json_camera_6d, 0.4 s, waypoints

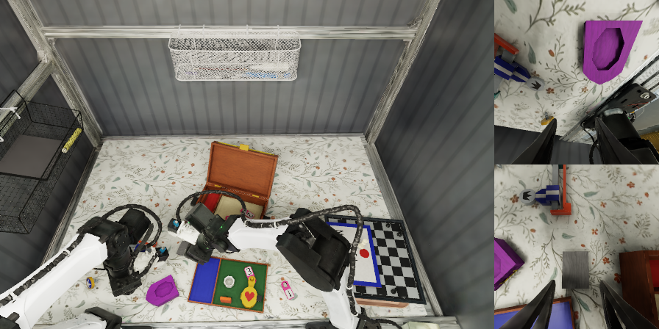R -168 254 886, -55 38 74, 30 -74 60, 64. L -325 318 774, -15 70 70, 49 67 -56, 55. Camera 882, 0 -63 -77
{"right": {"position": [-0.168, 0.254, 0.886], "rotation": [-0.780, -0.556, -0.289, 0.302, -0.738, 0.604], "gripper": 0.064}, "left": {"position": [-0.325, 0.318, 0.774], "rotation": [0.859, -0.263, 0.440, 0.492, 0.665, -0.562], "gripper": 0.055}}

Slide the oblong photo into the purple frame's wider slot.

{"right": {"position": [-0.166, 0.269, 0.900], "rotation": [-0.785, -0.554, -0.278, 0.300, -0.732, 0.612], "gripper": 0.064}, "left": {"position": [-0.325, 0.318, 0.774], "rotation": [0.859, -0.263, 0.440, 0.492, 0.666, -0.562], "gripper": 0.056}}
